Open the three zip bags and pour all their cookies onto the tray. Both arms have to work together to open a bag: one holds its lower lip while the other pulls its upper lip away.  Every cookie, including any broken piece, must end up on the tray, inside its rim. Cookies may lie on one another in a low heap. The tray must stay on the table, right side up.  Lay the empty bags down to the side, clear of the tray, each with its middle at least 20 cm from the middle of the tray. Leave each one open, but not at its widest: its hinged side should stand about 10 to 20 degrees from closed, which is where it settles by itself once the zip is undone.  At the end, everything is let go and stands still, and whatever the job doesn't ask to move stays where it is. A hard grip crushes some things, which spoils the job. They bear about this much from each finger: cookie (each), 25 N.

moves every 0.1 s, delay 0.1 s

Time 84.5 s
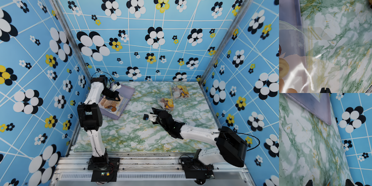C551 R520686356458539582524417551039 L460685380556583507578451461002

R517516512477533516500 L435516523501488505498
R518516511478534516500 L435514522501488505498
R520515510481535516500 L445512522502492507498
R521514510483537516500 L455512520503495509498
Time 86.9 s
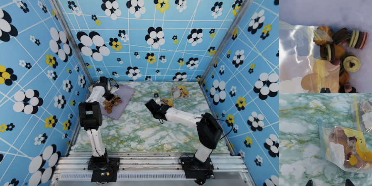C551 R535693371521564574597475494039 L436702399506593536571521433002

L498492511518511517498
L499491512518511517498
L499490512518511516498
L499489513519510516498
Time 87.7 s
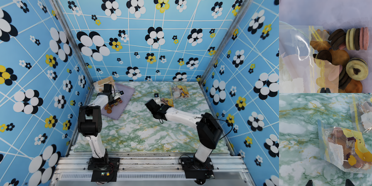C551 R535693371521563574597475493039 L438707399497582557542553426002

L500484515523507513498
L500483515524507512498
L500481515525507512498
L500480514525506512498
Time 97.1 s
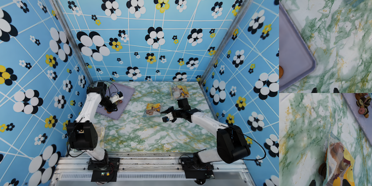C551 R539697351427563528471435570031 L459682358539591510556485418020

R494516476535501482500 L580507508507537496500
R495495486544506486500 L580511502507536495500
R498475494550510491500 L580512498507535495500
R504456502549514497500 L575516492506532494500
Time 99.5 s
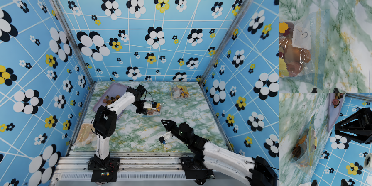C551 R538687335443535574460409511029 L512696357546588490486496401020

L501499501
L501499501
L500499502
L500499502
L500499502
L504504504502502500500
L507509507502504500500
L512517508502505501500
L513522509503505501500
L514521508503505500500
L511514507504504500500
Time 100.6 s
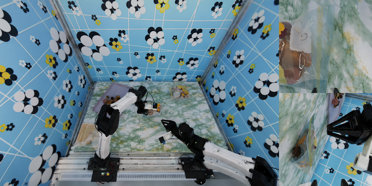C551 R538687335442535574460409512029 L514702358545589488483495402020

L509511506504503500500
L508509505504502499500
L508510504503501500500
L506512503
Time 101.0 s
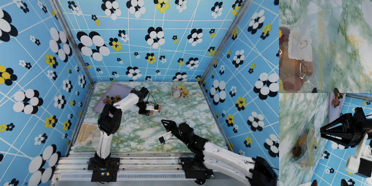C551 R538687335443535574460409512029 L517705359545588488480497402020

L505514501
L503513501
L502513500
L502514499
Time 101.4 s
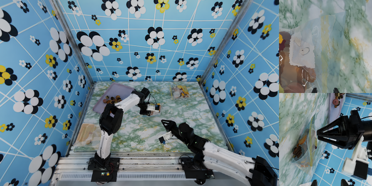C551 R538688335443535574460409512029 L518706359546588488478498402020

L501513499
L500511499
L499508500
L498508499
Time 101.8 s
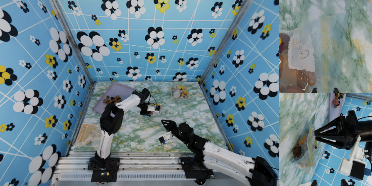C551 R538688335443535574460409512029 L519708359546588489478499402020

L498508499
L498508499
L498507499
L498506499
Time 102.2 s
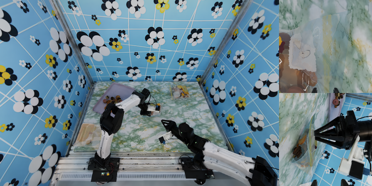C551 R538688335443535574460409512029 L519708359546588489479499402020

L498505498
L498504498
L499502499
hold
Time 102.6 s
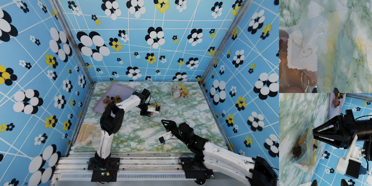C551 R538688335443535574460409512029 L519710359545589489479499402020

hold
hold
L500500501501500499479
L500500501501500499479
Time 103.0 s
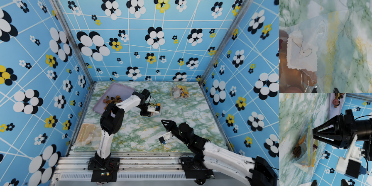C551 R538688335443535574460409512029 L519710359544589489479498402013

L500500503501500500494
L499500502
L499500502
L499500502
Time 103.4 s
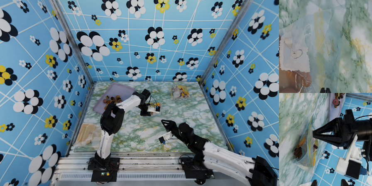C551 R538688335443535574460409512029 L519710358545589488479498402002

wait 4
L500497501
L500493501
L499482500499496501498
L498472499499492502498
L496462497497485503498
L495454495495479502498
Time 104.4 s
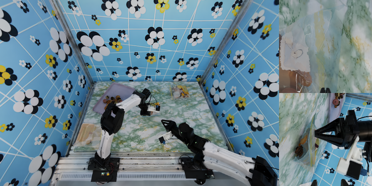C551 R538688335443535574460409512029 L518709359541590488483495402002

L494451491494475502498
L491447489495471502498
R498500501 L490450487495469502498
R496499502 L490454488495468502498
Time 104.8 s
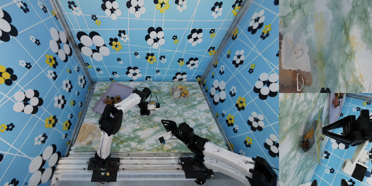C551 R538688335443535574460409512029 L515703357535593490507486401002

R485497508 L491463488495468501498
R474492515 L491470489495469502498
R462492524 L492476489495471501498
R458491530503503504500 L493478490496473501498
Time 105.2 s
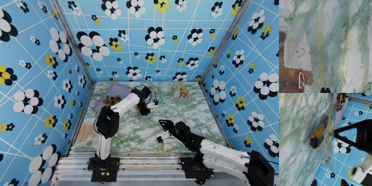C551 R534689336442538572457411513029 L512698354531595493534482408002

R465493531504504505500 L494479491497476500498
R473491529505504506500 L495479493498478500498
R485489522505504506500 L496480494499484499498
R491489516505503506500 L497481494500488498498
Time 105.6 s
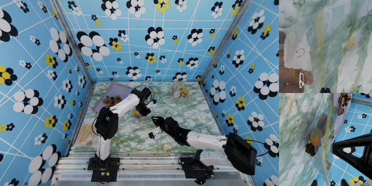C551 R521692344443541571455412515029 L510698353527596495557480420002

R497490511504503505500 L498481495501492498498
R499492508503502504500 L498482494502495497498
R500493507502502503500 L499482494502497497498
R500494506502502502500 L499482495502498497498
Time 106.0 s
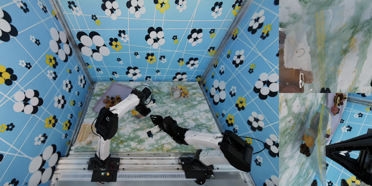C551 R519691346442538572458410513029 L510698353526596496562480424002

R500495506502502502500 L500482497502499497498
R501495506502502502500 L502485499503500497498
R501496505 L503490500502501497498
R501497504 L503495501
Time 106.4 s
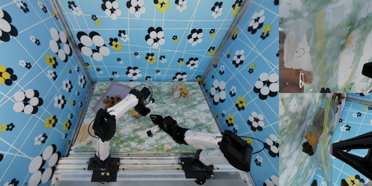C551 R519690346442537573459410512029 L508694351527596497564480426002

R500498502 L503499501
L503500501
L503500501
L502500502
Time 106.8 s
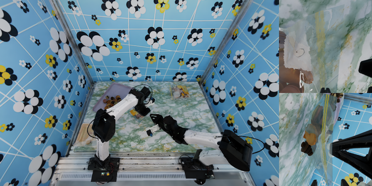C551 R519689347442535574460409512029 L509693351528596497564480426002

L502500502
L502500502
L501500502
L501500502
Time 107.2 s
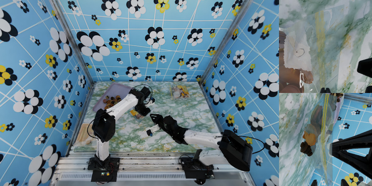C551 R519689347443535574460409512029 L509693350528596497564479426002

L501500502
L501500502
L501501502
hold
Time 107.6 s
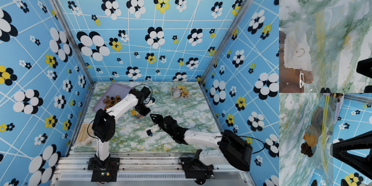C551 R519689347443535574460409512029 L509693351529596497563479425002

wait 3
R499502502
R497503504
R493504508
R490503512
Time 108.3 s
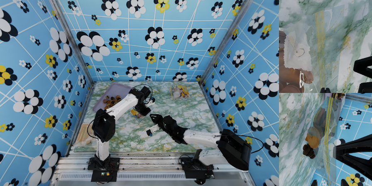C551 R519691348443536574459410513029 L509693351529596498563479425002

R489502512
R490501511
R492499508
R494497505
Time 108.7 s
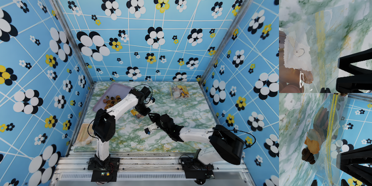C551 R517693351444537574458410514029 L509693351529596497563479425002

R496496502
R497496500
R497498500
R497498500
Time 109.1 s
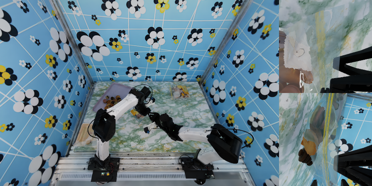C551 R516693353444536575459410513029 L509693351529596497563479425002

R498498500
R498498499
hold
hold
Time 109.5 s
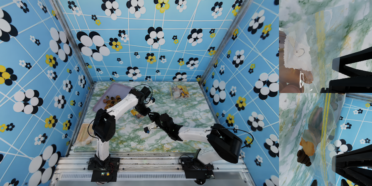C551 R515692353443535574460409513029 L509693351529596497563479425002

R499500499500499499479
R500500500500500499479
R500500500500500499490
hold
